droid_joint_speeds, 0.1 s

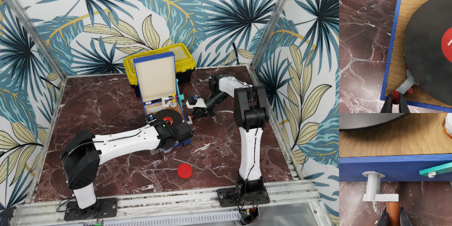R joints 4 129 95 -67 -44 -99, 374 -156 50, -20 69 -70, 98 19 -9, 15. L joints -65 105 80 -62 -31 -86, 229 27 110, 47 18 -86, 36 -93 0, 11. Camera -139 -7 882, 55 -3 -84, -8 -100 -1

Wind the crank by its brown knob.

[-0.01, 0.03, -0.08, 0.00, -0.02, -0.03, 1.00, 0.00, 0.00, 0.00, 0.00, 0.00, 0.00, 1.00]
